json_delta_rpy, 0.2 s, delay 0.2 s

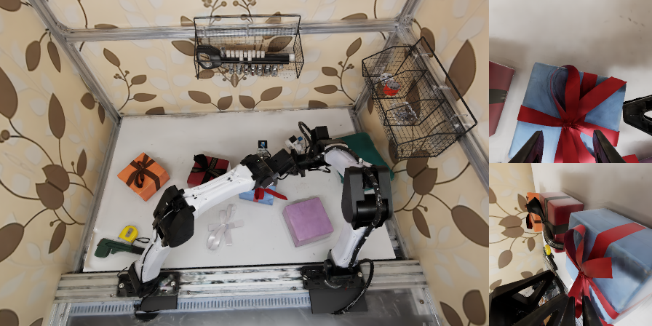R 357 -146 126, 6 87 -49, -5 -48 -87, 7. L 333 -84 132, 52 -1 -85, -5 -100 -2, 45. Camera -95 -26 951, 50 0 -86, -4 -100 -2

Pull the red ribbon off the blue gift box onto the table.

{"right": {"position": {"x": -1.0, "y": 0.2, "z": -5.4}, "rotation": {"roll": 0.0, "pitch": 0.1, "yaw": -0.4}, "grip": 0.06}, "left": {"position": {"x": -0.9, "y": 0.3, "z": -5.2}, "rotation": {"roll": -0.2, "pitch": -0.1, "yaw": -0.2}, "grip": 0.49}}
